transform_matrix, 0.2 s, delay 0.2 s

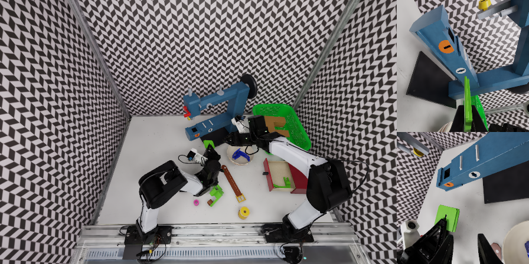R 385 -63 188, 38 72 -58, 38 -69 -61, 33. L 365 23 157, 100 0 -7, 6 -36 93, 6. Camera -120 72 884, 63 1 -78, -1 -100 -2
right matrix: 0.843 0.381 0.381 0.385 -0.012 -0.695 0.719 -0.063 0.539 -0.610 -0.581 0.188; gripper: 0.033
left matrix: 0.028 0.061 0.998 0.365 0.934 -0.358 -0.004 0.023 0.357 0.932 -0.067 0.157; gripper: 0.006

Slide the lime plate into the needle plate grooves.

right matrix: 0.567 0.636 0.523 0.406 0.115 -0.690 0.715 -0.056 0.815 -0.346 -0.464 0.193; gripper: 0.024
left matrix: -0.221 0.007 0.975 0.387 0.974 -0.055 0.221 0.048 0.055 0.998 0.005 0.159; gripper: 0.000
